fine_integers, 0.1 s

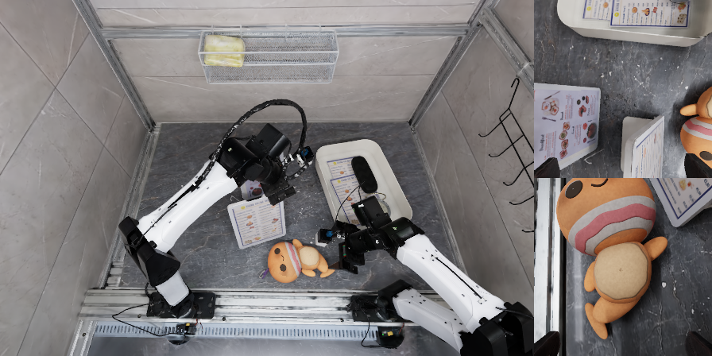R 142 -144 119, 2 56 -83, 100 -6 -1, 92. L 289 7 280, 32 -39 -86, -91 -39 -16, 91. Camera -104 28 932, 52 3 -85, 2 -100 -2
14213,-14363,11879,-19440,-18246,-5811,9167,28949,660,28041,23924,-16458,7538,9141

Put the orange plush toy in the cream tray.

13556,-14144,11936,-19154,-18256,-5854,9162,28973,631,28057,23916,-16454,7564,9234
